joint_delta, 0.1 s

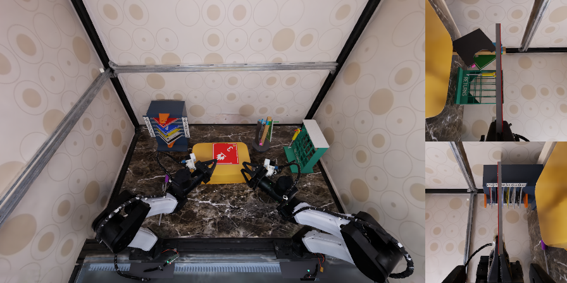R joints 32 67 15 53 -13 90, 281 -87 206, 72 70 1, 1 1 -100, 55. L joints -35 83 24 60 10 -90, 316 47 202, 70 -71 1, 0 0 100, 5. Camera -123 54 879, 64 0 -77, -1 -100 -1

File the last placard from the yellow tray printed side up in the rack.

R501505502498500499501 L500501498501502500495
